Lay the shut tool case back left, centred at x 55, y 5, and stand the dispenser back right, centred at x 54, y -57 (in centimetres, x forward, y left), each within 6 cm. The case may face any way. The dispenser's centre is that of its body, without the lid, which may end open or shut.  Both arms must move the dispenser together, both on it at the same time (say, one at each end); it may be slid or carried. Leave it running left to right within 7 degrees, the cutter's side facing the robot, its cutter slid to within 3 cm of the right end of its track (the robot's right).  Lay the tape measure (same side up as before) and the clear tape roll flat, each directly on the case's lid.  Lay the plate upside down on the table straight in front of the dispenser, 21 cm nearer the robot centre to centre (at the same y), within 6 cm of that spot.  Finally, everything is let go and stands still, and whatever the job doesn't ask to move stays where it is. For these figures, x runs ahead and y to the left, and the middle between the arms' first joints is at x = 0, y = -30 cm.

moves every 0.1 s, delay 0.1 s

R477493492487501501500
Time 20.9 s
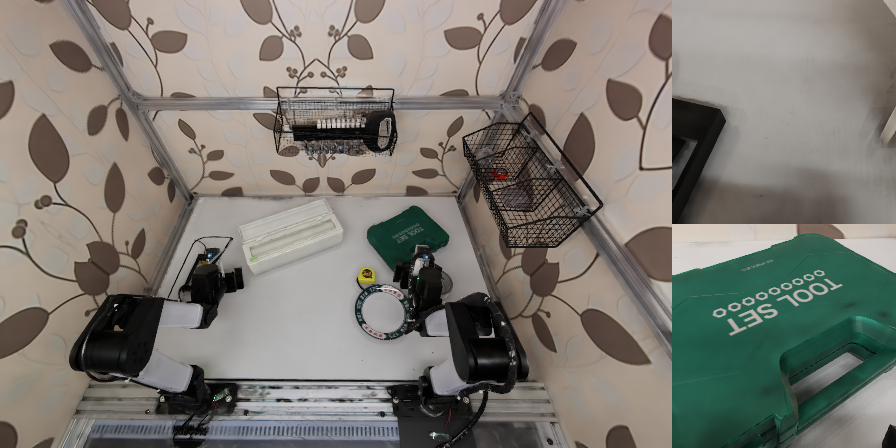C551 R560704372505536593600502494092 L405713369487555582599503514093

R453485483475501502500
R440482478467503502500
R450497472459507500500
R462529462449511497500
R465541456446511495500
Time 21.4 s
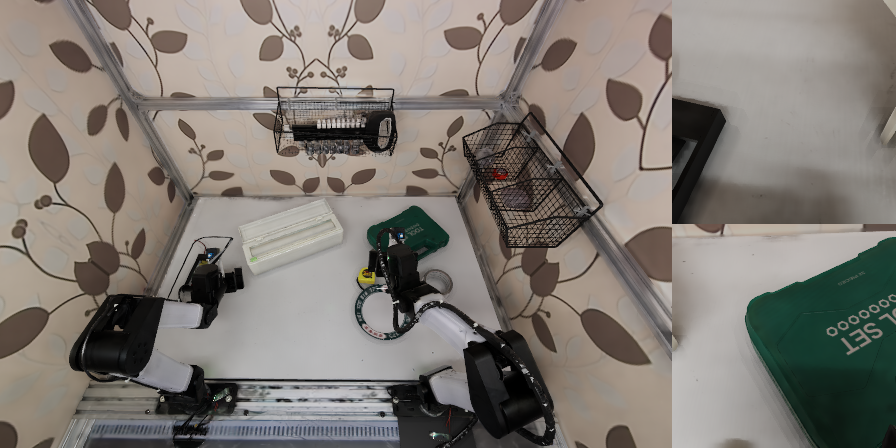C551 R535691371496555583600507500092 L405713369487555582599503514093

R469541461451511495500
R474537470457511496500
R491528477470510497500
R501517480481507498500
R506506482490504498500
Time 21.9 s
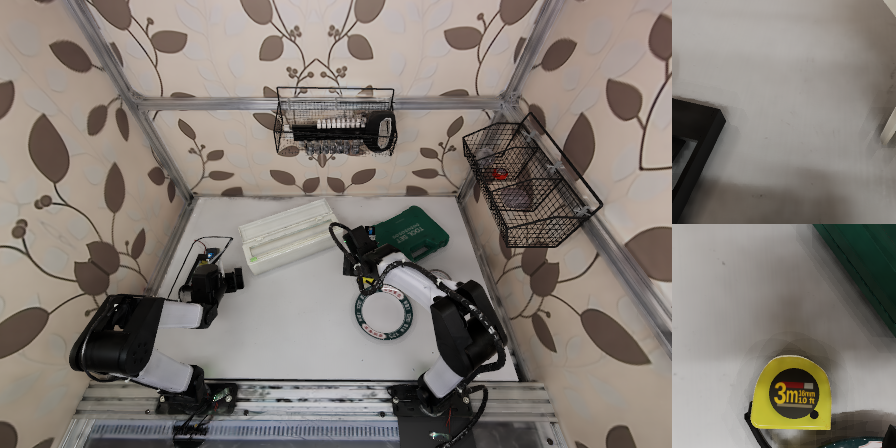C551 R521703364504589546599501490092 L405713369487555582599503514093

R503500490495503499500
R501497495
R499496497
R499497499
R499498500
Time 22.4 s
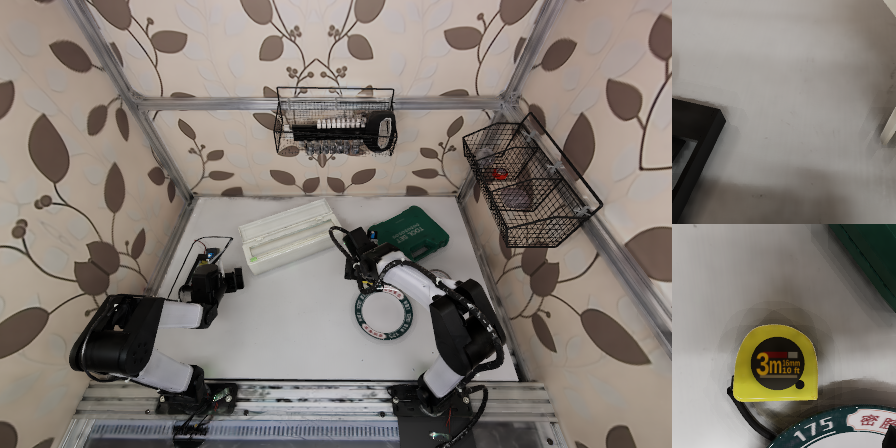C551 R522705361506592540599500486092 L405713369487555582599503514093

hold
hold
hold
hold
R502519506
R504538512500501500500
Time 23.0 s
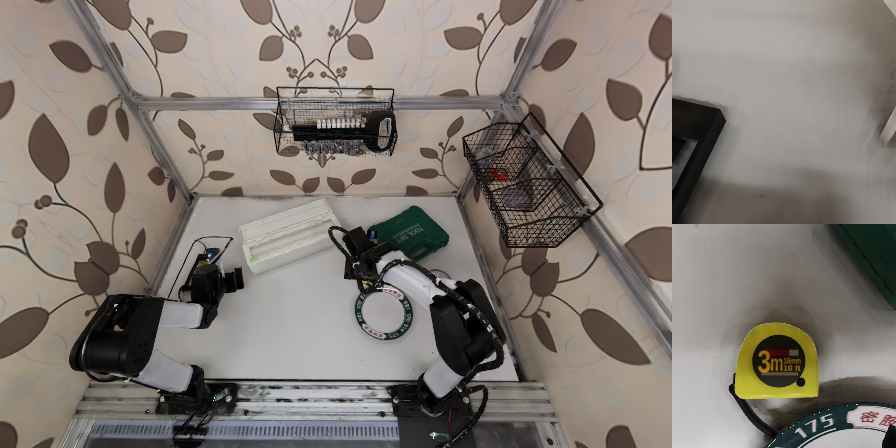C551 R522704360506592540599499486092 L405713369487555582599503514093

R505548513
R507550510
R503538507
R498530505503498501500
R498523503503498500500
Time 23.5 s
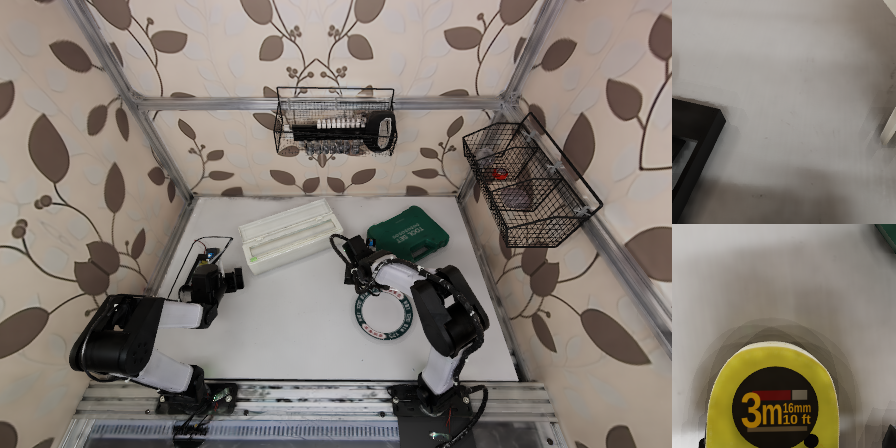C551 R523718363507592537599498484092 L405713369487555582599503514093

R501519502
R503513498
R505509496
R505506495498499499460
R505503495498499499460
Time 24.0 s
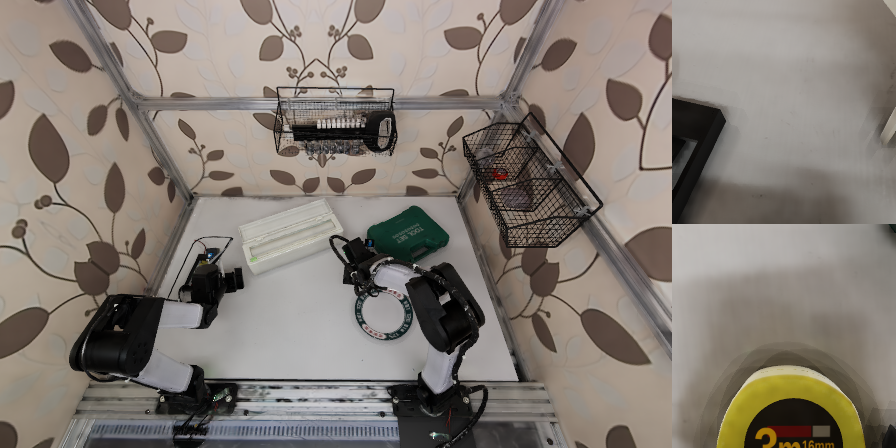C551 R522721365506591542599501485083 L405713369487555582599503514093

R505502495498499499460
R505500495498499499460
R505501495498499499460
R505501495498500499460
R505501495
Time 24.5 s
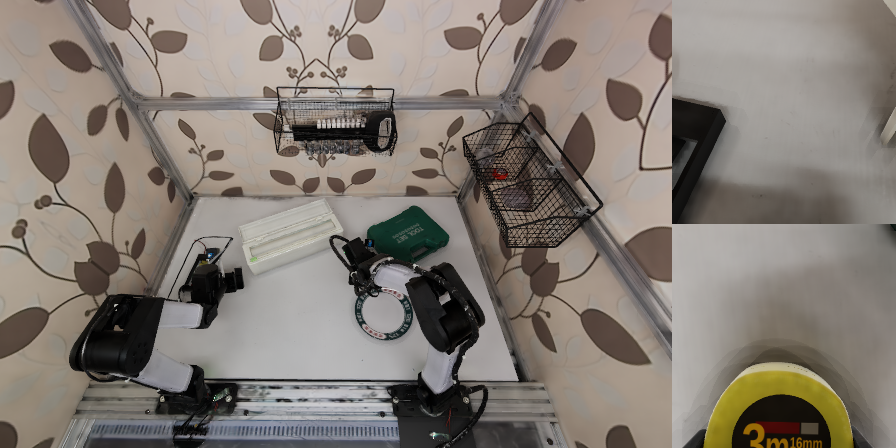C551 R522721365505591541599501485054 L405713369487555582599503514093

R505500495
R505501495
R505501495
R504501495
R503501496
R502501497
R502501499
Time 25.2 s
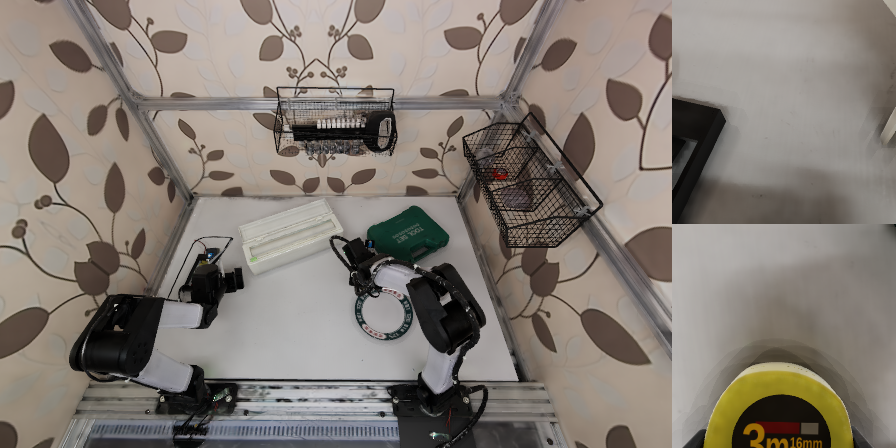C551 R522721364506592540599500485054 L405713369487555582599503514093

hold
hold
hold
hold
hold
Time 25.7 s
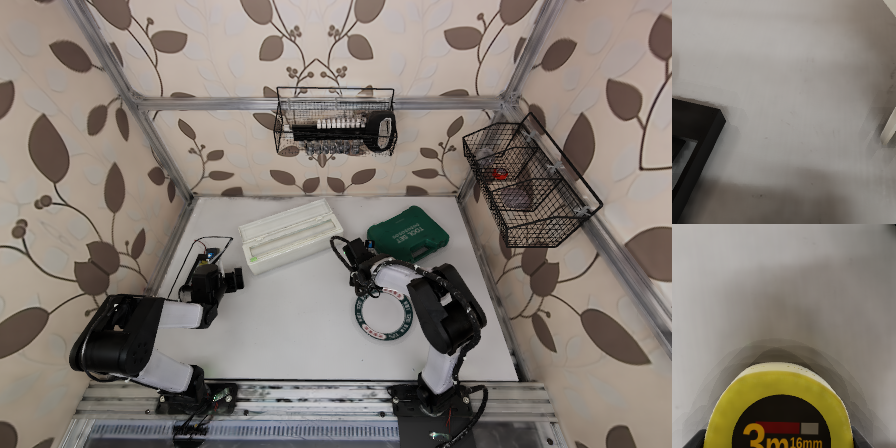C551 R522721364506592540599500486054 L405713369487555582599503514093

R500479504503500500490
R498457507505501500490
R498443508505501501490
R497434513506501502490
R499441512505501501490
R503452508501501499490
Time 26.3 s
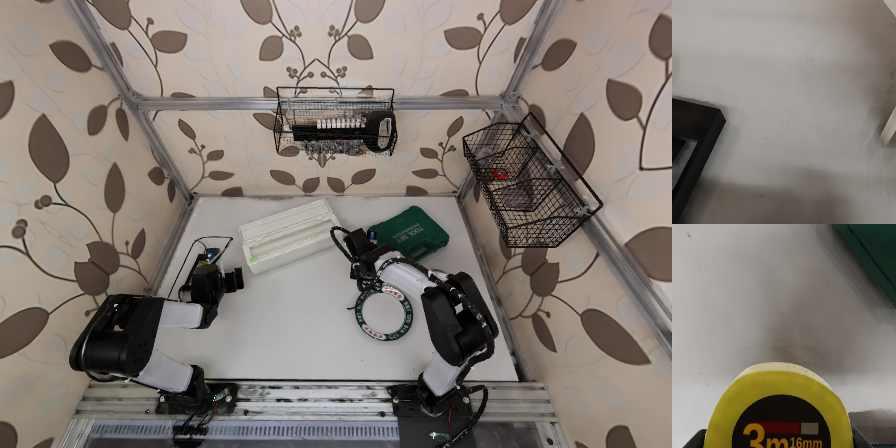C551 R522707364505591541599501486054 L405713369487555582599503514093

R514458520500500499490
R524456535501499499490
R535464558503497500490
R538477571504494500490
R537496572502490499490
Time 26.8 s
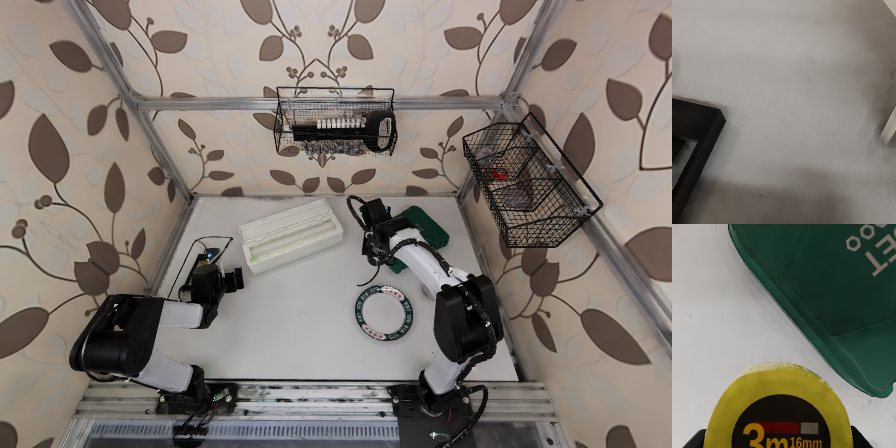C551 R533691377506590543598501482054 L405713369487555582599503514093

R534506569501487499490
R526517561502483500490
R520524556503481500490
R503529537504484500490
R488528525505487501490
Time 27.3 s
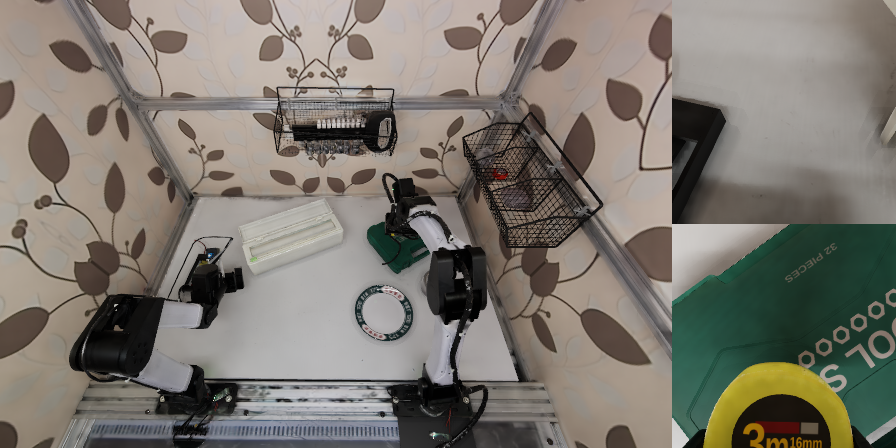C551 R551700397504592539600499492054 L405713369487555582599503513093

R481518516507491501490
R480513513507495501490
R487511510505497501490
R493510509503498501490
R495507509
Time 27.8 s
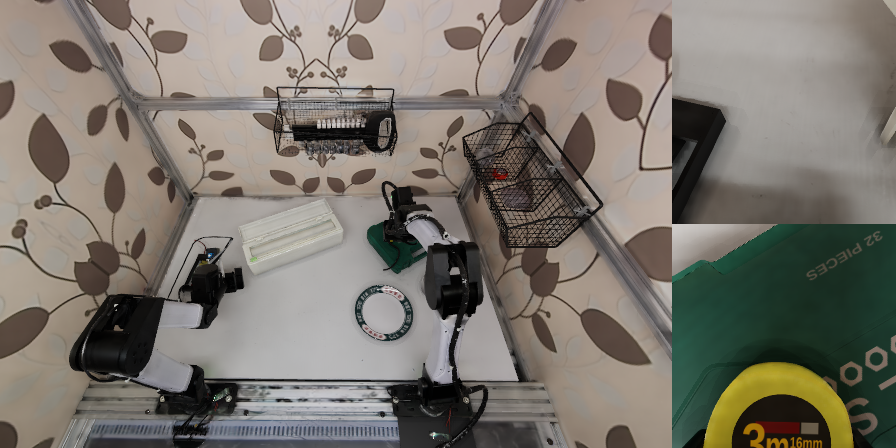C551 R549708398501592539600499499054 L405713369487555582599503513093

R495507507
R494507507
R495507507
R495507507
R495507506
R495506506
R496506504
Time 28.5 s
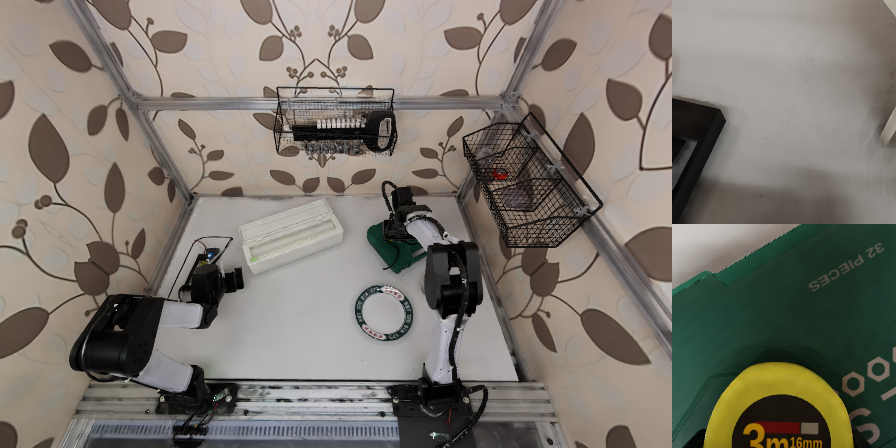C551 R549708399501591541600499499054 L405713369487555582599503513093

R497506502
R497506501
R498506500
R498506499
R498505498
